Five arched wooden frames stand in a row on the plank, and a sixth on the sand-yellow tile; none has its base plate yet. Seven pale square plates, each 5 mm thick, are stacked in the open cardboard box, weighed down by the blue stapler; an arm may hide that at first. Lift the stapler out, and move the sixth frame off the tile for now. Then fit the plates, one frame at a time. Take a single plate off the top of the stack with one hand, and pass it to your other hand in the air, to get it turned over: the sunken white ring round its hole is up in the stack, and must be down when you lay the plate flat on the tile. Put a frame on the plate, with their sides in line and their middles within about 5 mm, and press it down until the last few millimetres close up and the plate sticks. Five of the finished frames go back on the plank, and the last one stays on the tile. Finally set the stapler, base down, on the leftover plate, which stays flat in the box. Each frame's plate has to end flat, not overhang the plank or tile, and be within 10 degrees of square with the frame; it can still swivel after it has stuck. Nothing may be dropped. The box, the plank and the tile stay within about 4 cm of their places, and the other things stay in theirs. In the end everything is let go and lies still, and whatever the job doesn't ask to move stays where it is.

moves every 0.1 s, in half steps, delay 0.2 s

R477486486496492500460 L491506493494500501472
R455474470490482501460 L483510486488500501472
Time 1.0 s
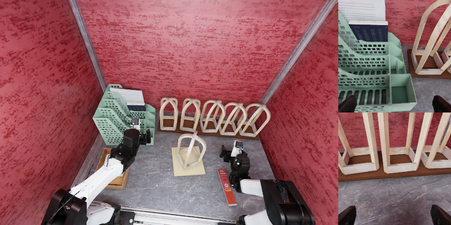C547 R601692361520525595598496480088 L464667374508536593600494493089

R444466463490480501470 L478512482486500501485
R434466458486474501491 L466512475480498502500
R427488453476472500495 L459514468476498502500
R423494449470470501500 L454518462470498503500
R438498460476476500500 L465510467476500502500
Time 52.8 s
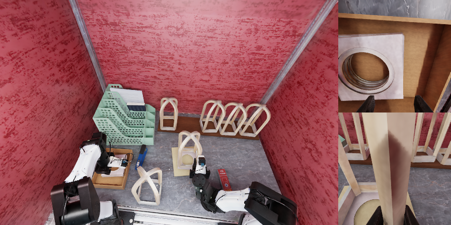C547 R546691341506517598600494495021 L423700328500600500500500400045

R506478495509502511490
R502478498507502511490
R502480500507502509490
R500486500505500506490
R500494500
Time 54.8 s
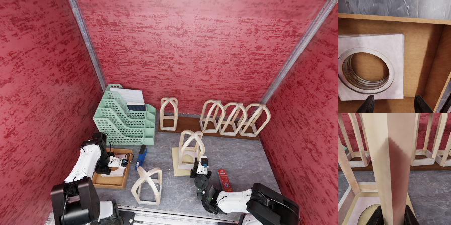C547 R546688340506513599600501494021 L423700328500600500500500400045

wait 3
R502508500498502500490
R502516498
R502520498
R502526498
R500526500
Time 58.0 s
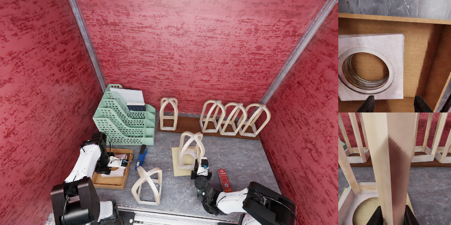C547 R547689339506514599600500494021 L423700328500600500500500400045

R496484502
R492484503
R490474505505502508490
R489468507507502511490
R487464507509502513490
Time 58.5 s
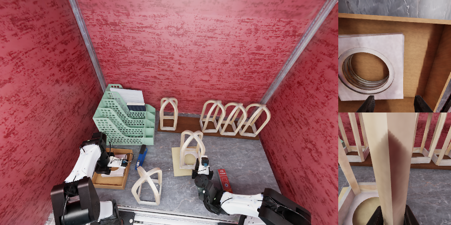C547 R548688339507518598600494494021 L423700328500600500500500400045

R487464507509502513490
R492472505509502511490
R500484502507502509490
R504492502505504506490
R504494502
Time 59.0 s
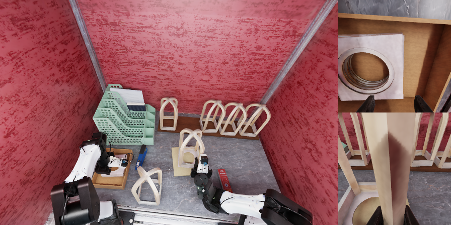C547 R546684339506516598600497494021 L423700328500600500500500400045

R504498500
hold
hold
hold
hold
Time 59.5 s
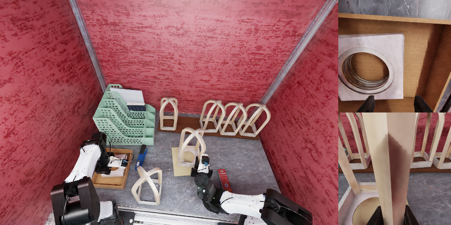C547 R547683340508515599600500492021 L423700328500600500500500400045

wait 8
R501502506 L502508500500498500500
R501502510 L502516500500496500500
R506500540 L504530498500494500500
R508498568 L504546496498492500500
R508494584 L505550493498490500500
R500492588500494500490 L502540500500492500500
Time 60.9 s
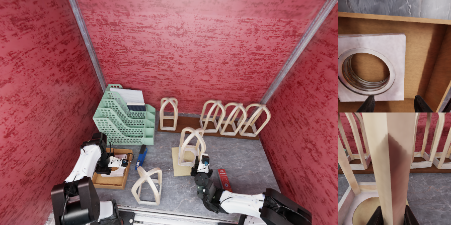C547 R548683342509515599600500491021 L423702328500600500501500400045

R494490589500490500490 L502528504502494500500
R492492583500490500490 L500518504
R494496585500490498490 L502516500
R494498587500490498490 L502516498
R495498577500490498490 L504514496
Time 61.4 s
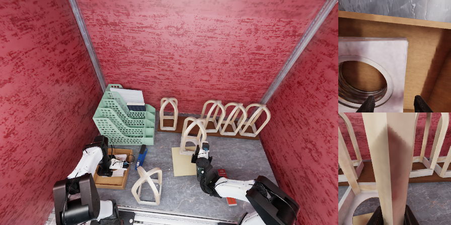C547 R551682358512516598599501488021 L423707328500600500504500400045

R497498579502490498490 L504514496
R496500583502490498490 L503514494
R495500573502490498490 L503514494
R497500577502492498490 L503514494
R500500580502490498490 L503514494
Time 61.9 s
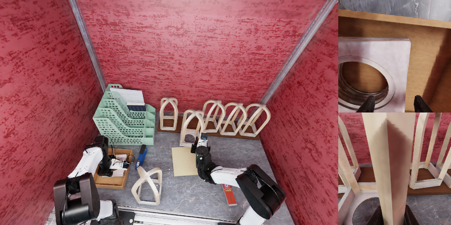C547 R552683374511516598599500489021 L423708328500600501504501400045

R499500572500492498490 L503514494
R503506576500492498490 L503514494
R502510580498492496490 L503514494
R499514570496492496490 L503514494
R503516572495492494490 L503514494
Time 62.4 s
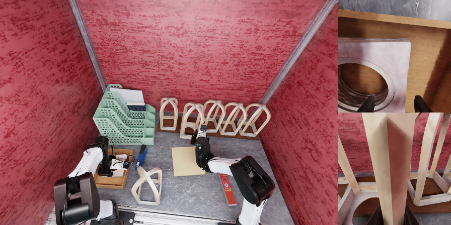C547 R553682387511514598599502489021 L423709328500600501504501400045

R504516566495492494490 L503514494
R505516570495494494490 L503514494
R505516550495494494490 L503514494
R504516540493494495490 L503512494
R501516536495492494490 L503512494
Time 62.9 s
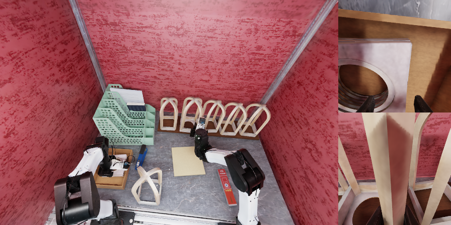C547 R553682401510513599599502489021 L423710328500600501504501400045

R502514540496492496490 L503512494
R503514536496494496490 L503512492
R505514532496494496490 L503510494
R503512528496494496490 L502506498
R503512528498494496490
